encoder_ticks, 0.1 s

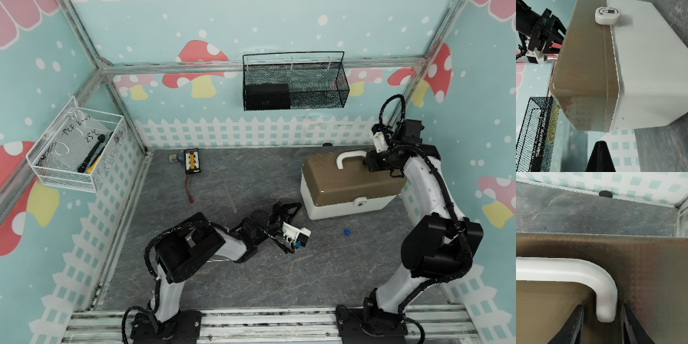R joints -11 99 94 -49 -13 -17, 451 -364 231, 60 8 -80, 14 -99 0, 30. L joints -52 115 48 66 2 90, 324 -108 154, 60 -80 -3, -2 3 -100, 0. Camera -108 29 884, 62 0 -78, -1 -100 -1
1920,3179,3115,1496,1902,1860,30,1456,3357,2590,2801,2073,3076,0

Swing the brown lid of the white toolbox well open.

1917,3174,3081,1521,1907,1864,26,1456,3357,2590,2801,2073,3076,0
